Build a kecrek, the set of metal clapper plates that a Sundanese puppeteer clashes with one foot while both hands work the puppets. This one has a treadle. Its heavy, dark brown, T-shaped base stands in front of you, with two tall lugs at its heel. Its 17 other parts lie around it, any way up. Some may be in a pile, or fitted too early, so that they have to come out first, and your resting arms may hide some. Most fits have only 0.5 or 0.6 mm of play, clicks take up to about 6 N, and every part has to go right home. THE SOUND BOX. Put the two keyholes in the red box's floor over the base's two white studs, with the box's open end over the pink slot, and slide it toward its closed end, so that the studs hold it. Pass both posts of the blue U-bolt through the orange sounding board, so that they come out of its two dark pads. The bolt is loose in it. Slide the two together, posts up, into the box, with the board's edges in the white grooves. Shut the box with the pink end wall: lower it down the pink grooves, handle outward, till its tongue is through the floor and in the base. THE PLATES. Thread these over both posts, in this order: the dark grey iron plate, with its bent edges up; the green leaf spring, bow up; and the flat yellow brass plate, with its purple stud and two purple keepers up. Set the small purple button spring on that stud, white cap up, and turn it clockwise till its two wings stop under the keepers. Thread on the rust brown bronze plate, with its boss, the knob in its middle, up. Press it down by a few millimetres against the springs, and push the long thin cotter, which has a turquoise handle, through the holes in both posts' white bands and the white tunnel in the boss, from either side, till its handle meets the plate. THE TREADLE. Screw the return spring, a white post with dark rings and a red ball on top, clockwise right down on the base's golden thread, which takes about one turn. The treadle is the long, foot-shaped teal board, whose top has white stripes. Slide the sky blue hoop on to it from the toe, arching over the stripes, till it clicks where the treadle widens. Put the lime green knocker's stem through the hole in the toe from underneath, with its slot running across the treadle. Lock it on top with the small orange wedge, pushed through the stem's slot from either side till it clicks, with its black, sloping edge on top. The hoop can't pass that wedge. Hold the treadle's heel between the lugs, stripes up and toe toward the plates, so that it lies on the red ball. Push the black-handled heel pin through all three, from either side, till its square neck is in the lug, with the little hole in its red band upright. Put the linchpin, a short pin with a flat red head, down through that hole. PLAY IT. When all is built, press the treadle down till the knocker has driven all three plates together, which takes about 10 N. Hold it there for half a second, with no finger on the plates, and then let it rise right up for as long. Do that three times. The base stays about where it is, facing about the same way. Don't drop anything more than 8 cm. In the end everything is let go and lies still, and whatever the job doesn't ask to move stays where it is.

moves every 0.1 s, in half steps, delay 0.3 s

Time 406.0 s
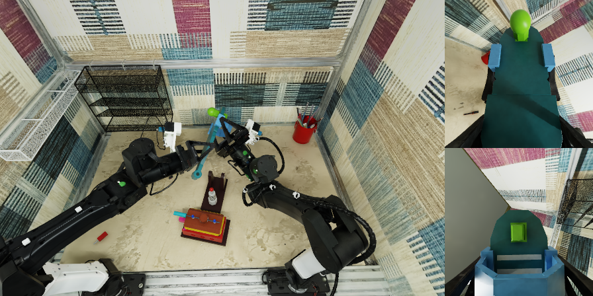C550 R490614372436453561468588535085 L487622352586508550531413461078

R504500495 L501498496
R502500494 L501498496
R502500494 L501498496
R502500494
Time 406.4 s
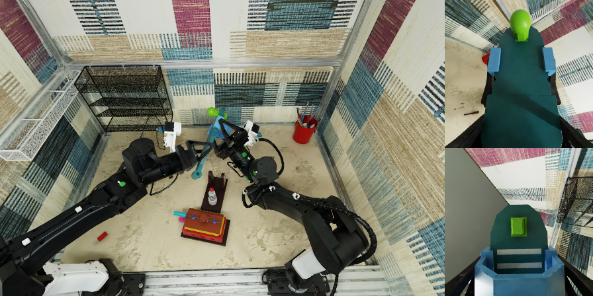C550 R489615371435453560468588535085 L487622353586508551531413461078

R502500494
R502500494
R501500493
R501500493
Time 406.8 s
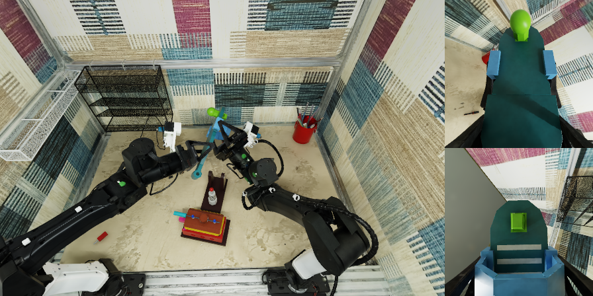C550 R489615370435453560468588535085 L486622353586508550531413461078

R502500494
R503498497
R504498498
hold
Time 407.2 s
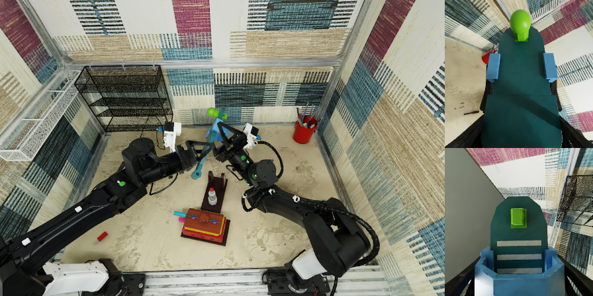C550 R488615369436453560468588535085 L486622353586508550531413461078

R503498500
R503498500
R504498501
R505498504
R506498505
R506498505
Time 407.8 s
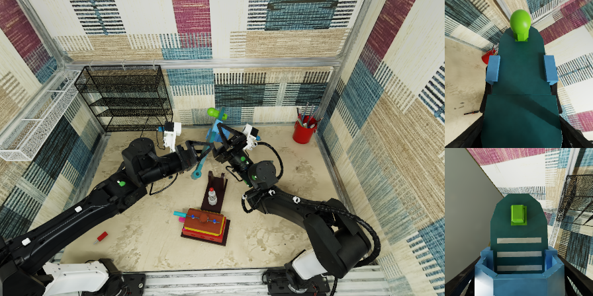C550 R488616368436453560468588535085 L486622352586508550531413461078

R505498504
R503500505
R503500505
R503500505
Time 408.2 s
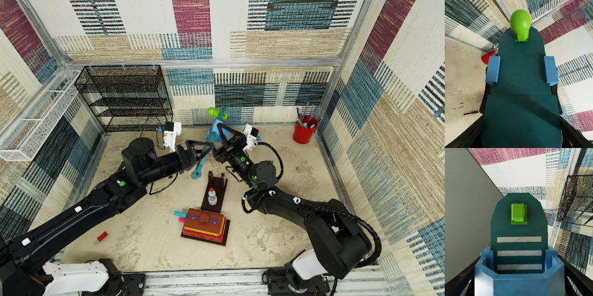C550 R488615368436453561469588535085 L486622352586508550531413461078

R496500502500500500490 L497498503501498498490
R487498497501496498490 L496496507
R487498497 L496496507
R488498495 L498496506
R488500493 L498496506
R488500493 L498496506
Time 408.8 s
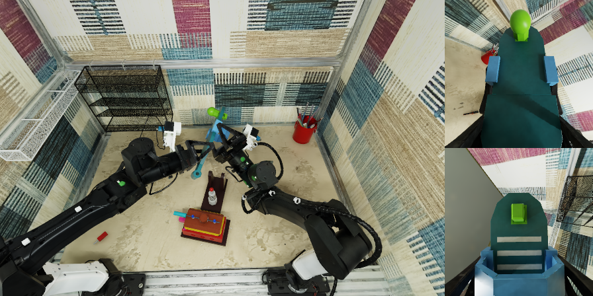C550 R488615368436453561469588535085 L486622352586508550530413461078

R488502490 L498496506
R486502488 L498496506
R487502487 L499496504
R489504488
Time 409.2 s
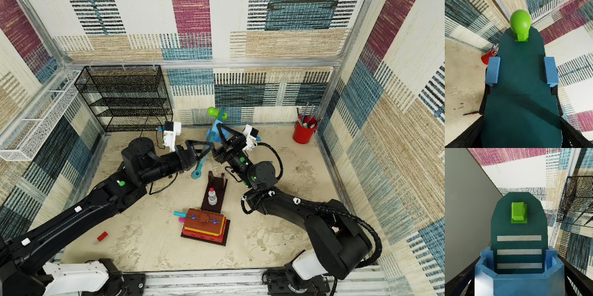C550 R488615367436453561469588536085 L486622353586508550531413461078

R490504487
R490506487
R489508485500494497490
R487508484500492497490
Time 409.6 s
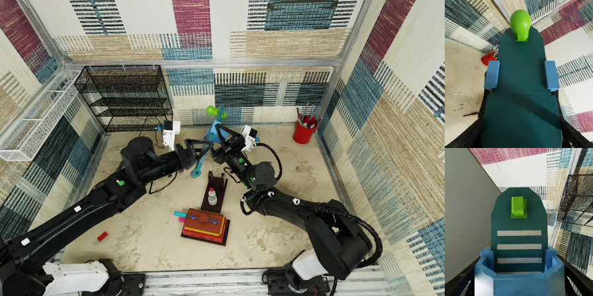C550 R487615367436453561469588536085 L486621353586507550530413460078

R486508483500492497490
R484508482500492497490
R483510480500492497490
R483510480500492497490
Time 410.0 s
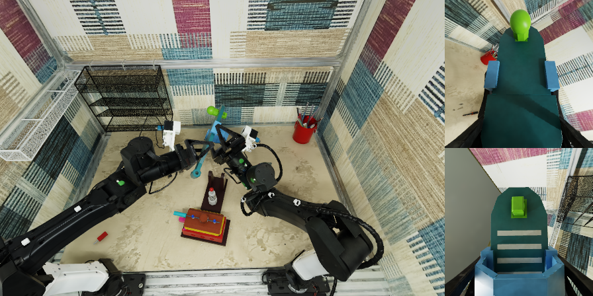C550 R487615366437453562469588536085 L486621353587507550530413460078

R483508480500490497490
R481508482501490496490
R481508482501490496490
R481508482501488496490
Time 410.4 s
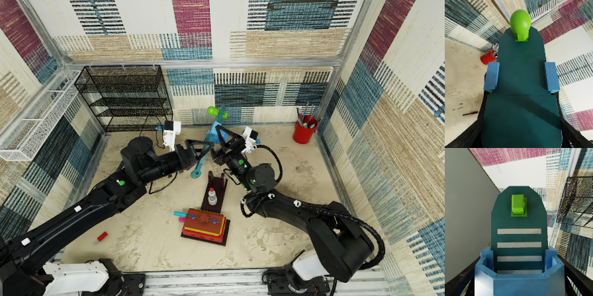C550 R487615366438453562470588536085 L486621353587507549530413460078

R481508482501488496490
R483508483501488496490
R482506485503490497490
R486504488501492498490
R486504488501492498490
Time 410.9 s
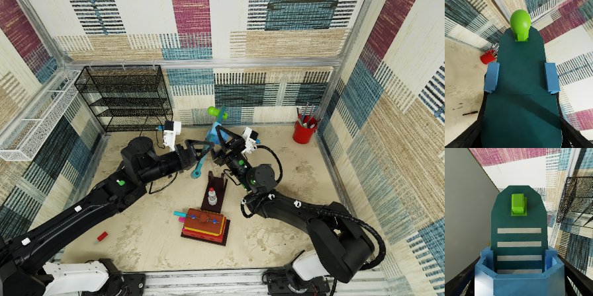C550 R487615365437453562470588536085 L486621353587507549530413460078

R488504490501492498490
R488504490501492498490
R488504490501492498490
R488504490501492498490
R488504490501492498490
R488504490501492498490
R488504490501492498490
R488504490501492498490
R496500499501496498490 L500500500
R504496508500502500490 L501502498
R502496507
R502496507
R502498507
R502498507
R502496507500500500514
R502496507500500500508
R502496507500500500507
R513496516499508502500 L501510493496506502490
